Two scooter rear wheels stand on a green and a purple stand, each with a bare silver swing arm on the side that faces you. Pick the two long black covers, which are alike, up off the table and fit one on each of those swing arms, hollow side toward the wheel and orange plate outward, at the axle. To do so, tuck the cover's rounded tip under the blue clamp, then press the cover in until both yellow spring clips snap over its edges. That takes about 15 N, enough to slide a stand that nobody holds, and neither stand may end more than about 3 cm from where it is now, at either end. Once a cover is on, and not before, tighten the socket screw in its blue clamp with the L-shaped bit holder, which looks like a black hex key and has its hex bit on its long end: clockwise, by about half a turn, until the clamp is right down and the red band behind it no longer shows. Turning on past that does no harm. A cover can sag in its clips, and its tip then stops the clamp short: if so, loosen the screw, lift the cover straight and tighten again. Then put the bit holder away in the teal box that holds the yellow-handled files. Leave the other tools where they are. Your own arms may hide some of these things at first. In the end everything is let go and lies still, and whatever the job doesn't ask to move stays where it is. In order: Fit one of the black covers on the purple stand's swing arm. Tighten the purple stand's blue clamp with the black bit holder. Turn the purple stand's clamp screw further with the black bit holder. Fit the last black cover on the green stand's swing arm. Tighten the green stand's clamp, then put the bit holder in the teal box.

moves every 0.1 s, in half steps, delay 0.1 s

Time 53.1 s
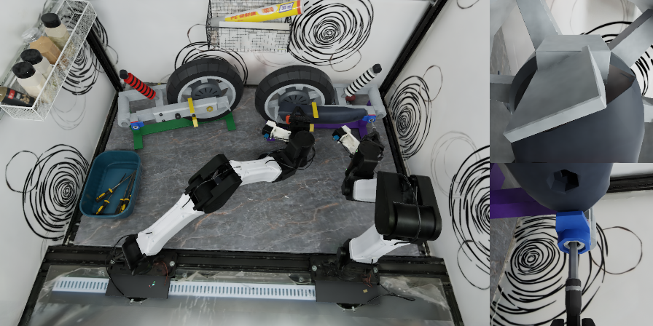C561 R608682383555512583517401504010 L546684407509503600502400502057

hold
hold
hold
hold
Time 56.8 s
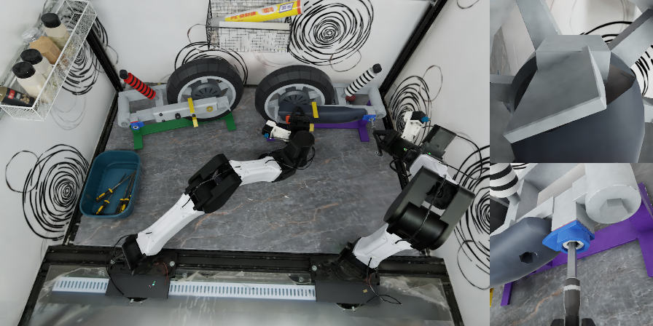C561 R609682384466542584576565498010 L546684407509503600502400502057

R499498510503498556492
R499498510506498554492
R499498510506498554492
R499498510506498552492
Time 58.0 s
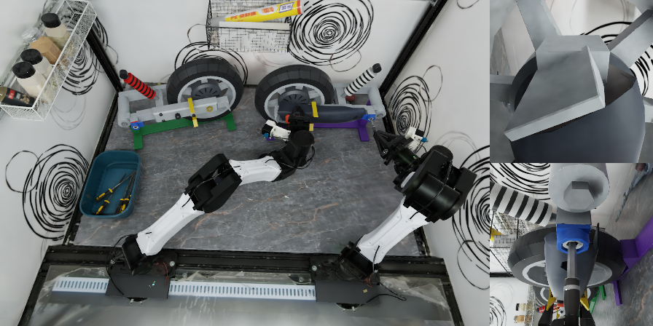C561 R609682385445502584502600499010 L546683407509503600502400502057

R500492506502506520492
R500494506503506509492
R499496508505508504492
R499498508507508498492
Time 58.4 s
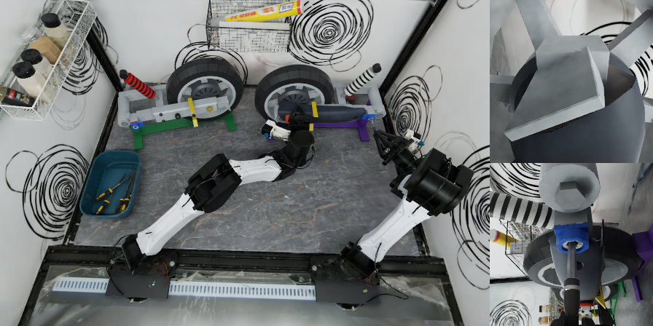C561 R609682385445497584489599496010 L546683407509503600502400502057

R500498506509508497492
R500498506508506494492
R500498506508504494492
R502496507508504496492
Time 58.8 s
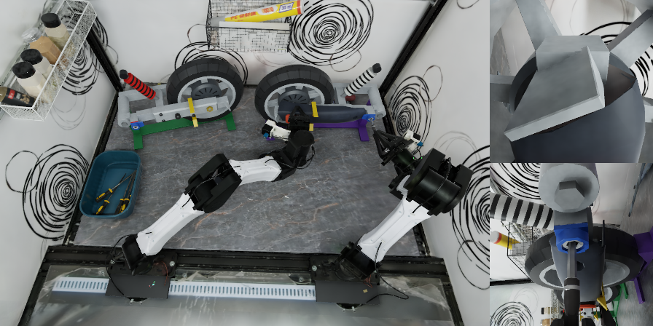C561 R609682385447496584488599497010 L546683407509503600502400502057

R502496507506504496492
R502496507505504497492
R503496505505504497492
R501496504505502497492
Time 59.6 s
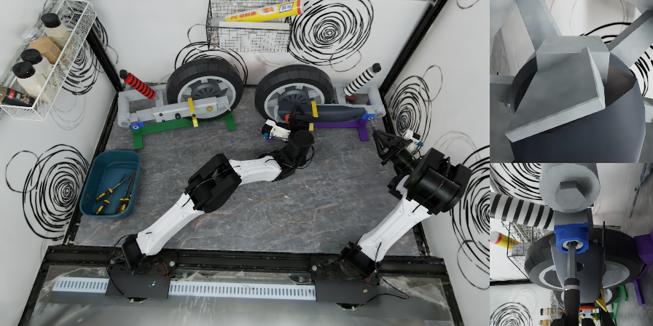C561 R609682385447496585489599498010 L546683408508502600500400502058

R502496475505502485492 L501502498499502502527
R501494465502500482492 L503526497491502520500
R501494458499498483492 L504524493493502523500
R501492456497496484492 L504524489493502521500
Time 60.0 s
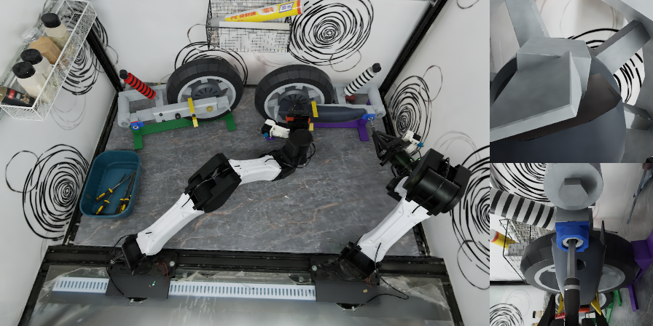C561 R608683384450496586494600501010 L545680408508498600491400499087

R502494461497494489492 L503520478493502521500
R501498471496492494492 L502516467493502521500
R498510479491492503492 L502512448493502521500
R498514480489492507492 L499506437491500522500
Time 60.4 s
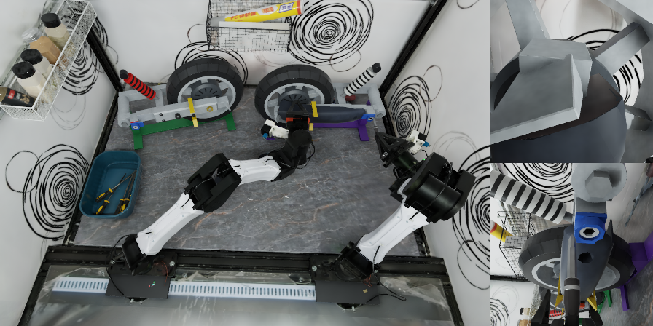C561 R608680381450498587504600505010 L545680407508498600490401499087

R500512481489494507492 L502504421492504525500
R500512481489494507492 L503502411493506527500
R499510483489494507492 L503504419493512536500
R499506489491496508492 L502510434494518544500
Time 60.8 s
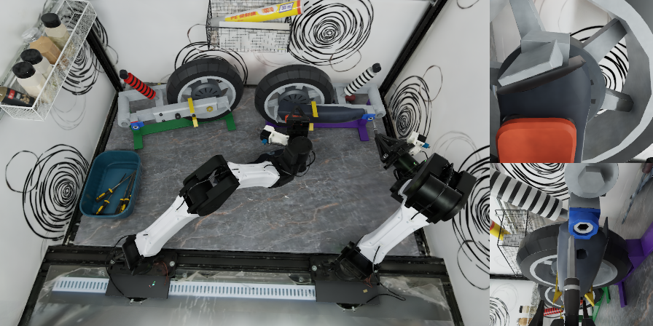C561 R608681380449499586503600503010 L544677398510498600491400499087

R497502495494496506492 L500530456494524557500
R499504497496498505492 L499554470493530569500
L501576477491534579500
L499590483490536585500
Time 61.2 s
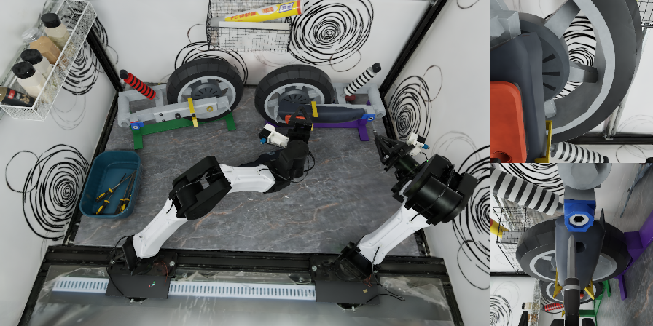C561 R608681379447500585501600501010 L545670392521496598498400496087

L496590486491538585500
L495588484491538585500
L494590479491540585500
L493598475491540585500
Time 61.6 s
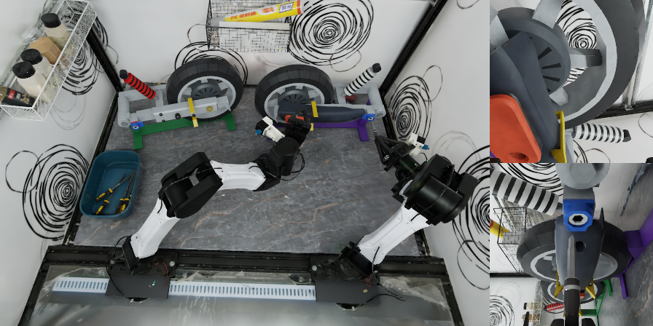C561 R608681379447500585500600500010 L544670391536500593518402493087

L492606472491540587500
L488612471491540587500
L487614469491542587500
L483616467491542587500
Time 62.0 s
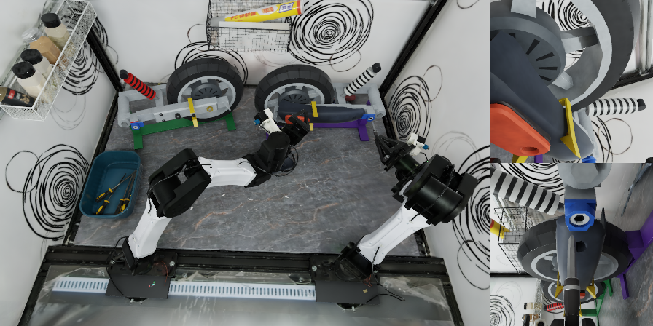C561 R608681379447500585500600500010 L543670390550506586537408485087

L479616466491542585500
L476620463491544585500
L473624460491544585500
L470626457491544585500
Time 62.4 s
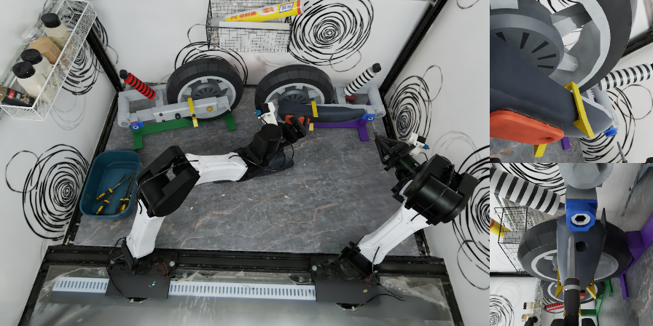C561 R608681379447500585500600501010 L542671390562516577553419474087

L468628454492544584500
L465628451492544584500
L461630450490546583500
L458626449491546581500
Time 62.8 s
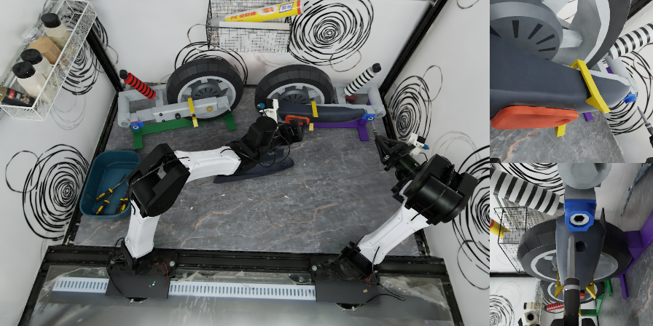C561 R608681379447500585500600500010 L540675388569528566564434461087

R473492493501502492492 L456620448491546579500
R445484487500502485492 L456608448493548575500
R424472482503504478492 L457596451493544569500
R417458484507504471492 L457590451492542565500
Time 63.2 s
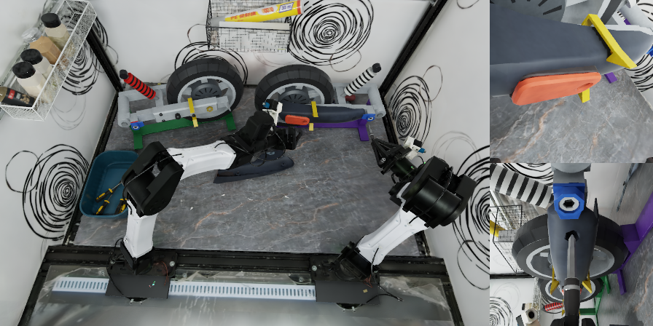C561 R604682376448502585501600498010 L537681386572544554570451448087

R421464485507506471492 L456590448493538561500
R425476484503508472492 L454590447492536558500
R426480482502510473492 L451590449490536558500
R426482481500510473492 L451584451491536556500
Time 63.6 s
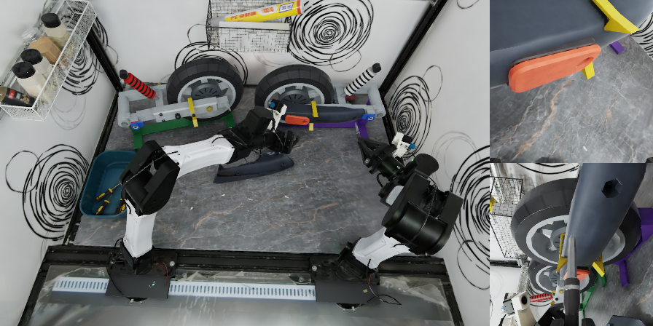C561 R589675373448506585515599503010 L536683384571554546568464436087

R452490487500510479492 L454580454489528549500
R452492487498510479492 L453584451489528549500
R447494483498510479492 L451588449488530551500
R428488475500508475492 L449586448487532553500
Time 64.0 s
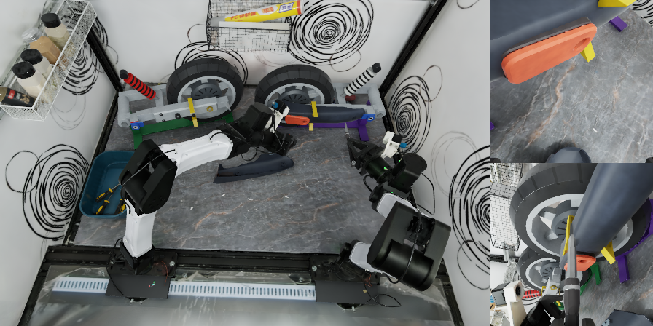C561 R579672370451510586526596504010 L534684382569560540565473429087

R449488482500506479492 L452584453487528546500
R456492480498508479492 L449590450487528548500
R453500476497510478492 L446598447485530552500
R433492466498508474492 L446596447485534554500
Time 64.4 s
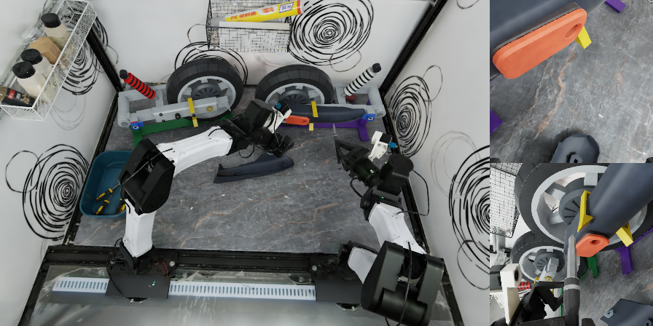C561 R568669366452514587536593506010 L532684381567565536560482422087

R452492474500508479492 L449594450482528549500
R462498475498510479492 L448602447482528551500
R462502473497512476492 L442614444480530555500
R443494463498508472492 L441620441480534557500
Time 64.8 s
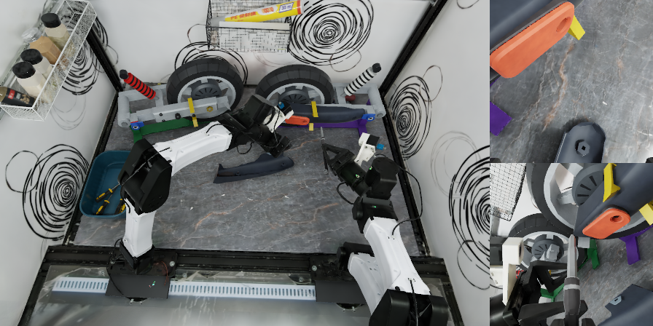C561 R557667361452517586546589507010 L530683380564570533554490416087

R461484471503508478492 L444618444479528552500
R471482474504512476492 L442618444478528554500
R471476472504512474492 L441614443478530554500
R450468461507508471492 L438612444480532557500
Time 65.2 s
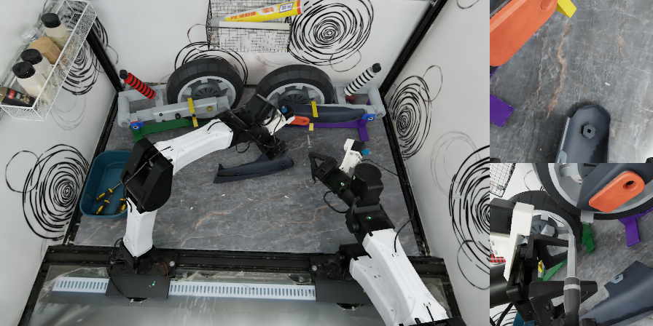C561 R547668354452524585555583507010 L528685379559575528546497411087

R471466472509508478492 L440608445477528551500
R478466476509512478492 L438608444477526551500
R476472476510514476492 L438608444477524551500
R451472463509506471492 L437606446477524551500
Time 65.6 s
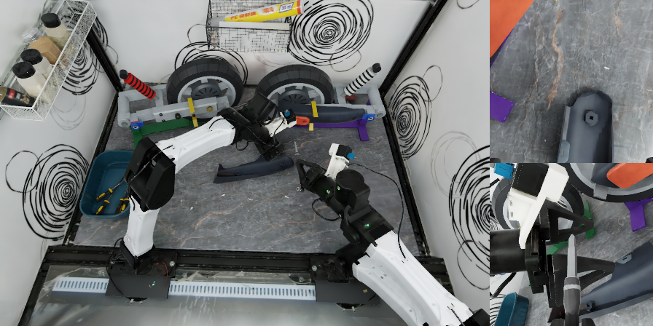C561 R537667347452529583564576510010 L527686378555580524538502407087

R472472476509510478492 L439604447478520548500
R480476485511514478492 L443600448478516543500
R473480485511514478492 L445598449477512539500
R450480471510508476492 L448594452476510536500
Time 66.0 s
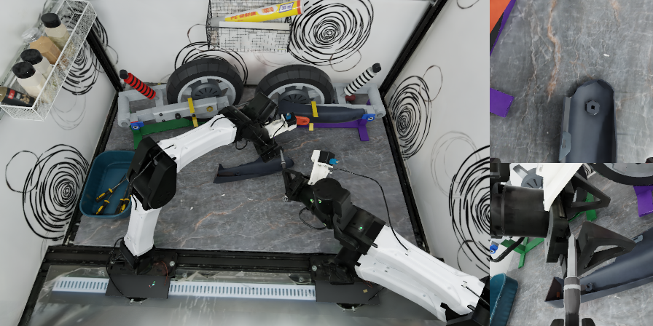C561 R527668341453535581573566514010 L526688377552583523533505406087

R468474483509510484492 L448594452476510536500
R471476491510512489492 L448594452476510536500
R466486493511512487492 L452586453476508534500
R445488482511508485492 L457568457479506527500
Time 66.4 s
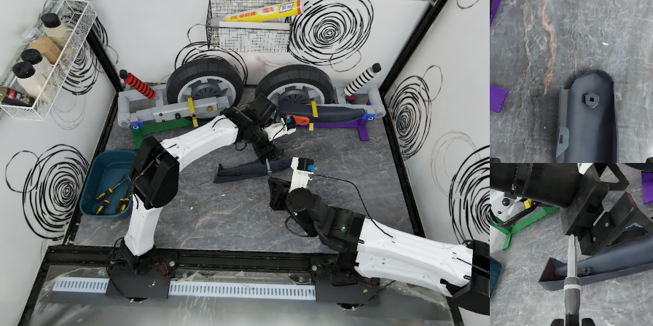C561 R518671336457541580582554517010 L524692376548586519530505405087

R457480488509508492492 L464544463483502520500
R458482495508510494492 L475522473487502513500
R452482499510510495492 L485508482493500508500
R434490496509508490492 L493502489496500505500
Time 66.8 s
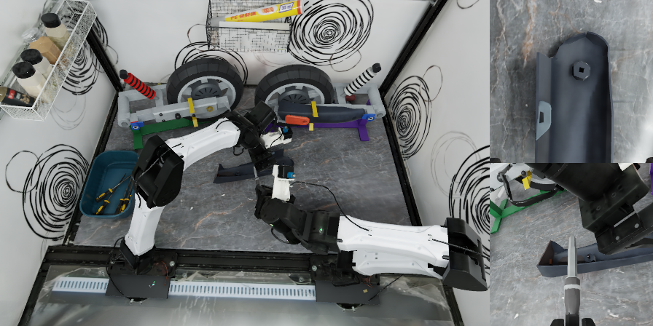C561 R509676333461545580588544518010 L520699372540591513528501404087

R451490497508506494492 L497498495
R451490501508506496492 L501496498
R446492504510506495492 L504494501
R428502502509504490492 L503494503
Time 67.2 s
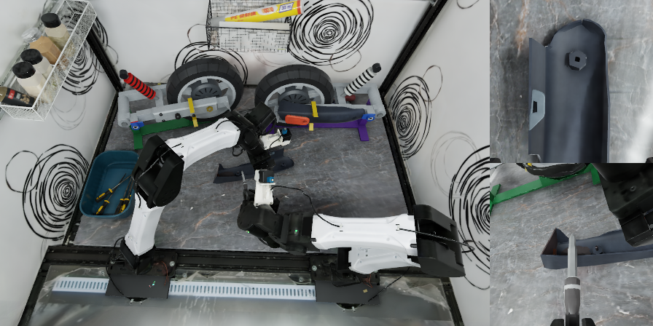C561 R500681332465549580592534519010 L518700371537592511528500404087

R445496501508504494492 L503494503
R450498505508504494492 L505494504
R445502508510504495492 L505494504
R432514510510502489492 L503494503
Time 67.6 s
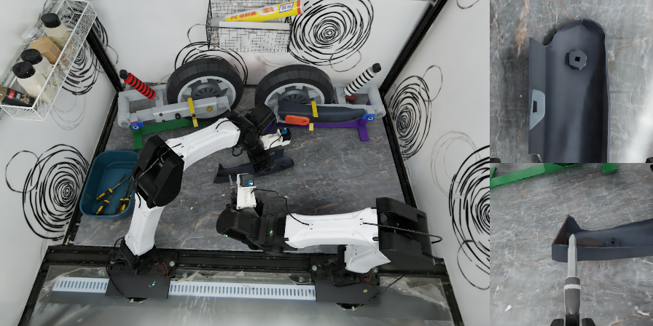C561 R491687332469551580594526520010 L518700371537592511528500404087

R448508506509502492492 L503494503
R453508510509502490492 L503494503
R450512513510502489492 L503494503
R438526516511500485492 L503494503
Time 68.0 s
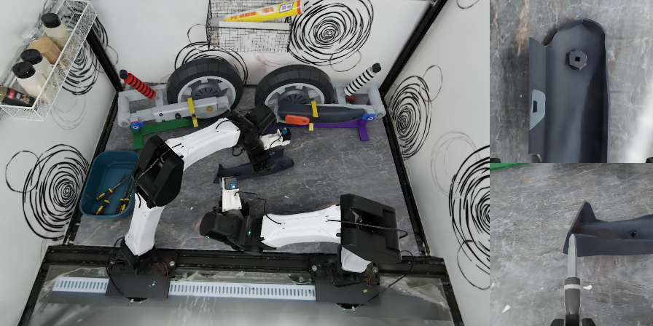C561 R482694333472554580596519521010 L518700371537592511528500404087

R456518511511500487492 L503496503
R467522517511500487492 L501496503
R469524524511502485492
R461536530510504482492
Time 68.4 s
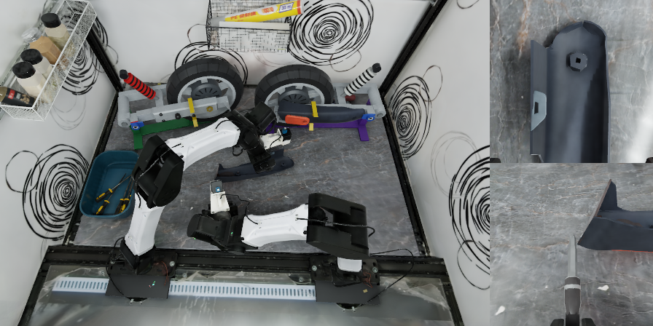C561 R476703334476556579597509523010 L519700371538592511528500404087

R472542529510504482492
R486534529509506484492
R495520528511506487492
R493502523511504493492
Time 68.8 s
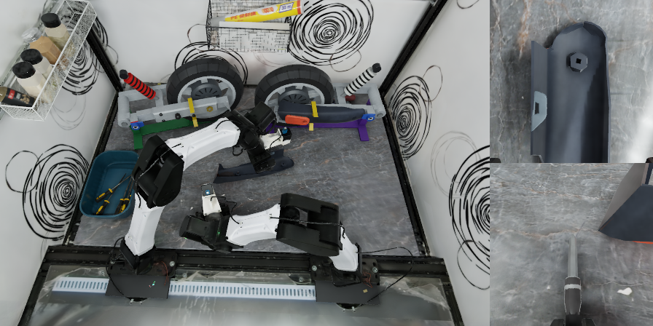C561 R472714337481558579597500523010 L519700371538592511528500404087

R494498519509504497492
R495496515509504499492
R496500513509504499492
R496496511509504499492
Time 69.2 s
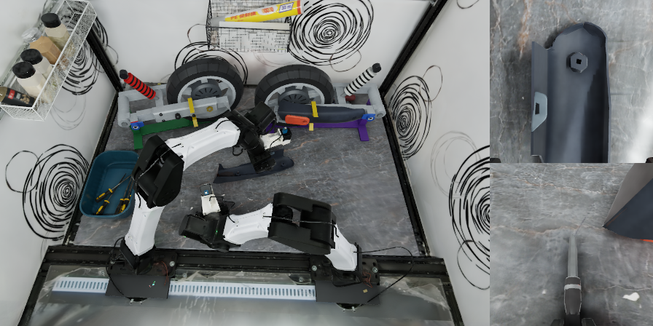C561 R472717338483558579597498523010 L519700371538592512528501404087

R497496510509504499492
R497496510509504499492
R498500508509504499492
R500500506507504498492
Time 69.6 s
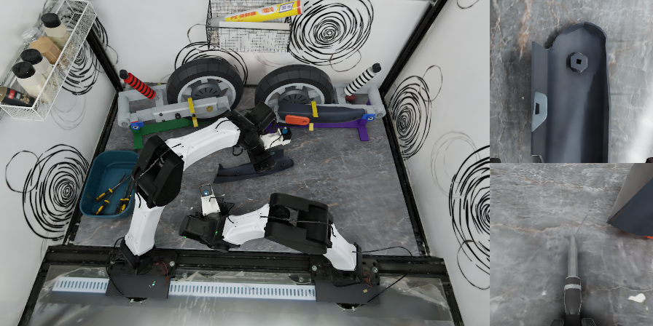C561 R471718339483557580597498523010 L519700371538592512528501404087

R501502504506502496492
R503506503506502496492
R503506503504502495528
R504506501504502493528
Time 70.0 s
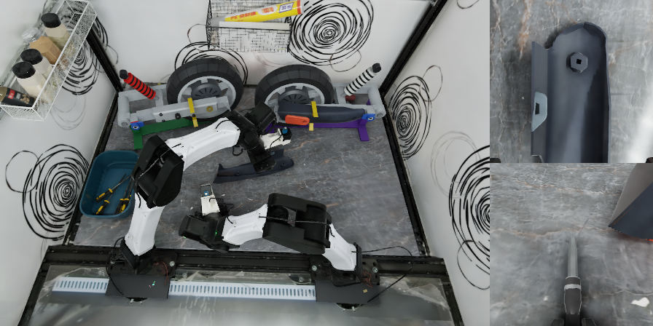C561 R470719340482556581598499522012 L519700371538592512528501404087

R504504501502500492521
R504504499502500492500
R504504499502500492500
R504504499502500494500
R504504499502500494500
R504504499502500494500
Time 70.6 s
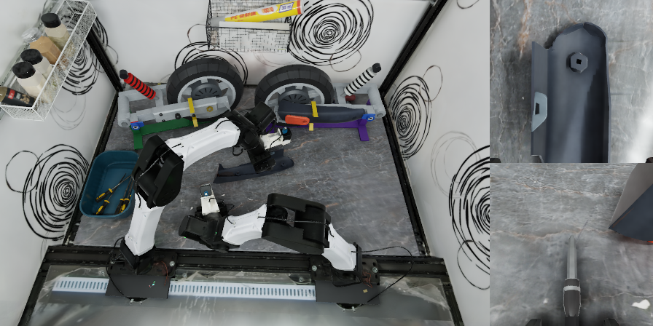C561 R470719340483555582598499521036 L519700371538592512528501404087

R504504499500500494500
R504504499
R507504498
R505504497
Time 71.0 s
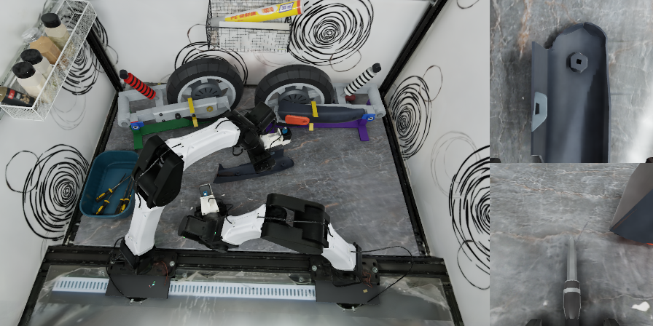C561 R470719340483554582598498521036 L519700371538592512528501404087

R505504497
R504504499
R504504499
R504504499
R503504499
R503504499
R503504499
R503504499
R503502499
R503502499
R503504499
R503502499
R503502499
R504502499
R503502499
R503502499
R503502499
R504506495496500499500
R504510489494500500500
R504512487494500500500
R505516485492500499500
R506520481488498498500
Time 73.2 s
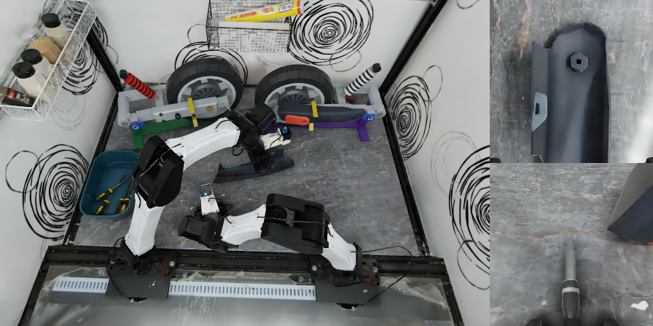C561 R471719340484555582598498520036 L519700371538592512528501404087

R505522478488498498500
R505522478488496498500
R506520481489496496500
R506520481489496496500
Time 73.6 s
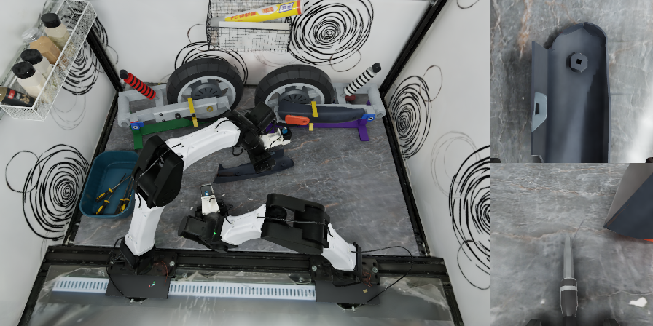C561 R471719340484555582598500519036 L519700371538592512528501404087

R504520480489494494500
R504520480489494494500
R504520482489494494500
R506520483489494494500
R504520480489494494500
R504520480489494494464
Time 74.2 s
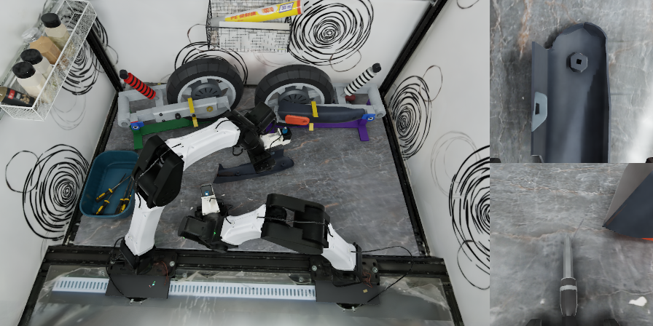C561 R471719340485555582598500518036 L519700371538592512528501404087

R504520480489494494464
R507520485491496495485
R506520487491496495492
R506520487491496495492
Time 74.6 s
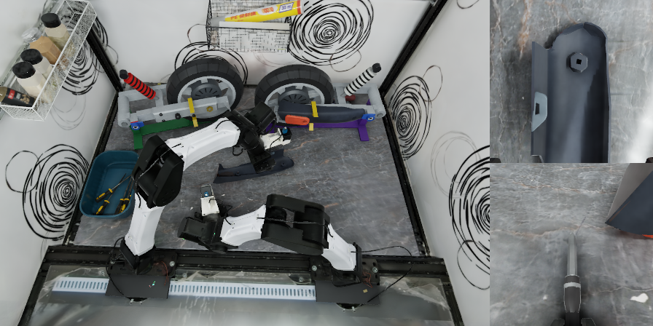C561 R471719339484555582598500519010 L519700371538592512528501404087

R506520487491496495492
R506520487491496495492
R506520487490496497492
R506520487491496495492
R506520487491496495492
R506520487491496495492
R506520487491496495492
R506520487491496495492
R506520487491496495492
R507502485491496495492
R507484485491494495492
R516462469494490492492
R520440458499486491492
R535432450505482491492
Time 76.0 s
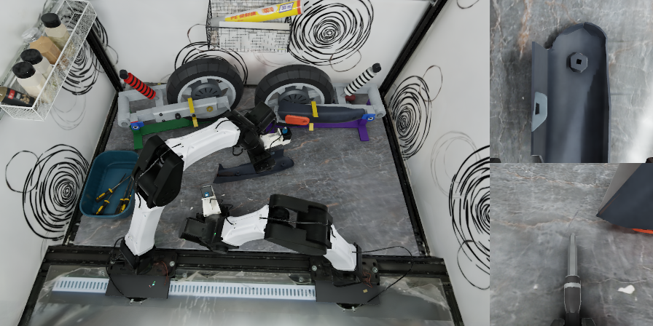C561 R474718337486559580597493521010 L519700371538592512528501404087

R540426454512480495492
R531422468516484503492
R531422489518488508492
R534424505522490509492
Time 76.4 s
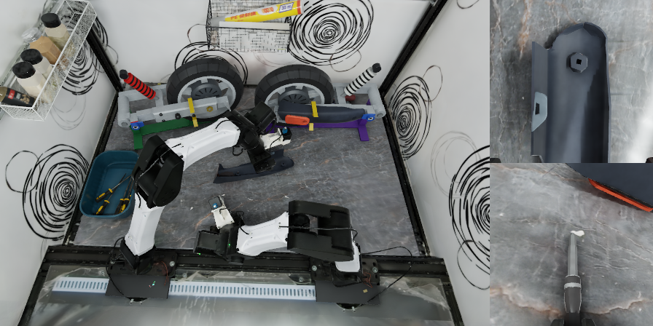C561 R486716328488562577592478533010 L519700371538592512528501404087

R548430513525492508492
R547432524528496511492
R544434533529500514492
R542436539529502515492
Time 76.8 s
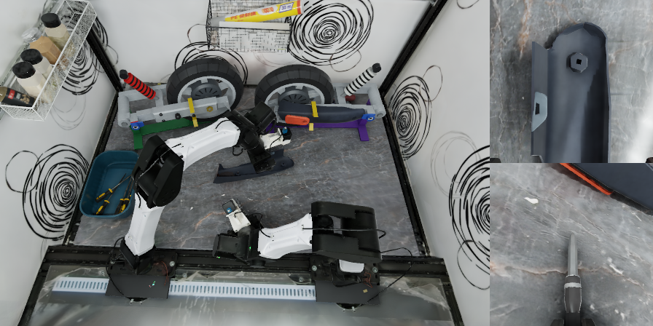C561 R500715326489561578586466539010 L519700371538592512528501404087

R517436537527504519492
R518438542527506519492
R524440543527506519492
R545444548529506515492
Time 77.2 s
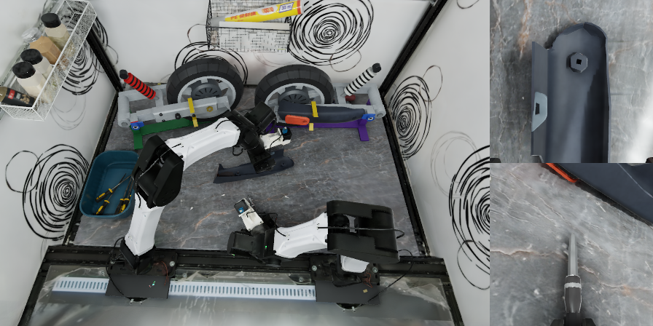C561 R511715329492558581583459538010 L519700371538592512528501404087

R524442541526506519492
R520440542528506517492
R521440545528508517492
R545444550530510512492
